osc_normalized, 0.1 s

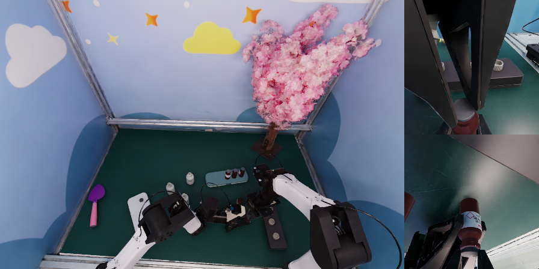R 218 -199 72, -21 32 -93, -89 -46 4, 17. L 217 -194 34, -7 -99 -15, -100 6 1, 25. Camera -56 -1 860, 68 0 -73, -1 -100 0

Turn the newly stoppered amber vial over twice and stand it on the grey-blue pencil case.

[-0.002, -0.001, -0.003, 0.000, 0.000, 0.000, 0.29, 0.005, 0.001, 0.001, -0.001, -0.013, 0.002, 1.00]
